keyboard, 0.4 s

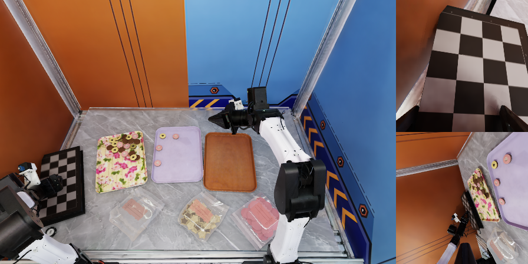R 49 622 586, -87 38 32, 32 92 -23, 0. L -600 835 434, -17 67 72, 90 -19 38, 88. Camera 881, 0 77 64, 100 1 0

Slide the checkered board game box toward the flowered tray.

L> a18 w36 q3
